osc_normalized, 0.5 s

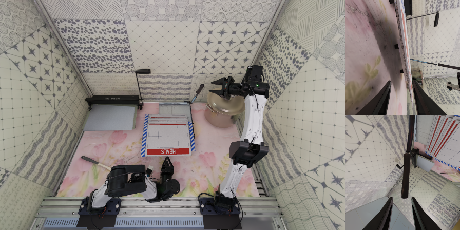R 458 -264 410, 54 76 -35, -75 25 -61, 39. L 218 -30 54, 100 2 -9, 9 -15 98, 45. Camera -121 -52 888, 64 -1 -77, 0 -100 1

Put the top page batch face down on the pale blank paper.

[0.023, 0.051, 0.012, 0.022, 0.026, 0.004, 0.17, 0.079, -0.003, 0.010, -0.114, -0.003, 0.008, 0.00]
